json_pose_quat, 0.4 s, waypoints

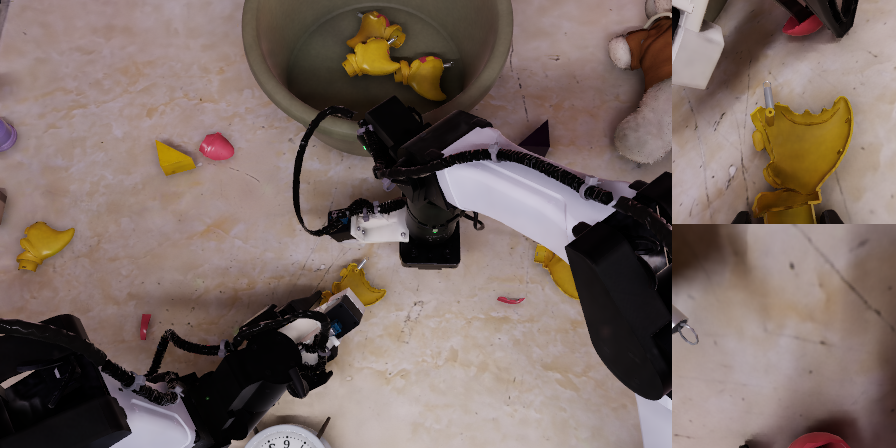R 310 -73 16, -1 -1 -100, 100 -2 -1, 29. L 229 53 24, 72 -45 -52, -67 -64 -38, 34. Camera -7 -1 850, 39 4 -92, 2 -100 -4
{"right": {"position": [0.310, -0.073, 0.016], "rotation": [0.001, 0.715, 0.699, -0.008], "gripper": 0.029}, "left": {"position": [0.229, 0.053, 0.024], "rotation": [0.025, 0.761, -0.426, 0.488], "gripper": 0.034}}

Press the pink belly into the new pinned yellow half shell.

{"right": {"position": [0.310, -0.073, 0.018], "rotation": [0.001, 0.715, 0.699, -0.010], "gripper": 0.019}, "left": {"gripper": 0.023}}
